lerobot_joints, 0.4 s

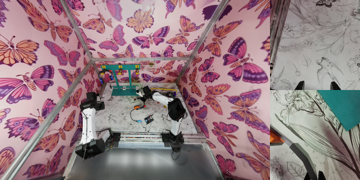R joints 33 113 84 -31 -12 -22, 391 -10 90, 31 45 -84, 84 -54 2, 10. L joints 19 62 68 -73 1 4, 217 378 216, 40 11 -91, 26 -96 0, 33. Camera -107 35 872, 63 3 -78, 2 -100 -2
{"right_j1.pos": 32.9, "right_j2.pos": 113.1, "right_j3.pos": 84.4, "right_j4.pos": -30.9, "right_j5.pos": -11.5, "right_j6.pos": -21.6, "right_grip.pos": 11, "left_j1.pos": 19.3, "left_j2.pos": 61.7, "left_j3.pos": 68.5, "left_j4.pos": -72.9, "left_j5.pos": 0.9, "left_j6.pos": 4.3, "left_grip.pos": 36}

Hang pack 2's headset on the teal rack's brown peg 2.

{"right_j1.pos": 37.2, "right_j2.pos": 126.1, "right_j3.pos": 100.5, "right_j4.pos": -36.1, "right_j5.pos": -17.5, "right_j6.pos": -30.2, "right_grip.pos": 0, "left_j1.pos": 19.3, "left_j2.pos": 61.7, "left_j3.pos": 68.5, "left_j4.pos": -72.9, "left_j5.pos": 0.9, "left_j6.pos": 4.3, "left_grip.pos": 37}
